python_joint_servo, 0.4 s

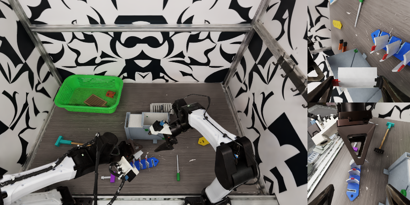R joints 20 93 72 -66 -59 -88, 223 -68 184, -28 81 -51, 94 33 0, 78. L joints -51 67 37 -6 10 99, 193 13 141, 35 -72 -60, -25 55 -80, 71. Camera -108 -57 884, 62 -1 -79, -1 -100 1
right.servo_j([0.350, 1.631, 1.251, -1.155, -1.034, -1.534])
right.gripper.move(0.078)
left.servo_j([-0.898, 1.165, 0.642, -0.103, 0.172, 1.732])
left.gripper.move(0.071)

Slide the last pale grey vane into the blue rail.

right.servo_j([0.393, 1.669, 1.265, -1.159, -1.088, -1.581])
left.servo_j([-0.895, 1.149, 0.643, -0.053, 0.213, 1.744])
left.gripper.move(0.030)
